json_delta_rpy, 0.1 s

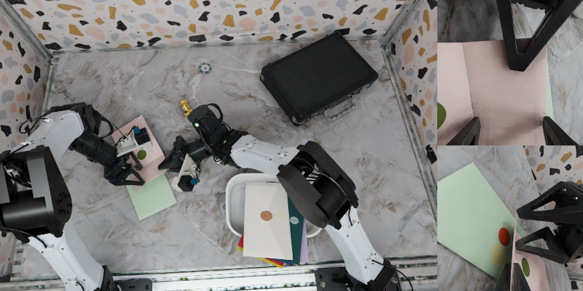R 314 174 48, -24 89 -39, 37 46 81, 2. L 300 239 41, -29 -61 -74, -81 -25 53, 60. Camera 51 38 828, 38 -2 -93, -5 -100 0

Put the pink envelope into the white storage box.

{"right": {"position": {"x": 0.0, "y": -0.1, "z": 2.5}, "grip": 0.00}, "left": {"position": {"x": 0.1, "y": -0.1, "z": 2.9}, "rotation": {"roll": -0.2, "pitch": -0.1, "yaw": -0.1}, "grip": 0.71}}
